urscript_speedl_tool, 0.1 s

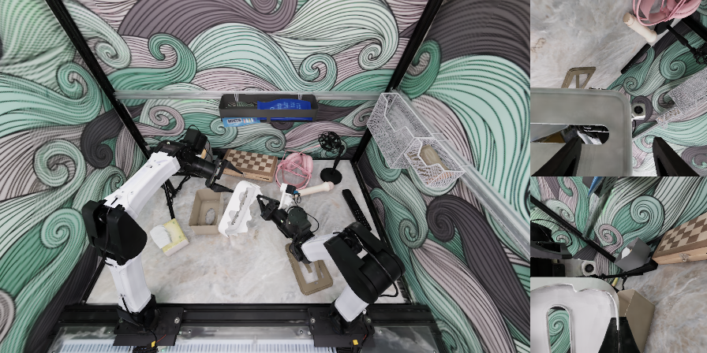R -18 608 416, -66 -4 75, 44 79 43, 2. L -105 542 440, 83 56 -2, 41 -58 71, 66. Camera 799, 0 76 65, 100 0 0

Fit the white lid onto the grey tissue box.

speedl(in_tool([-0.003, -0.001, 0.003, 0.00, 0.00, 0.00]), a=5) # right
rq_move(255) # right
speedl(in_tool([0.000, 0.000, 0.000, 0.00, 0.00, 0.00]), a=5) # left
rq_move(75) # left
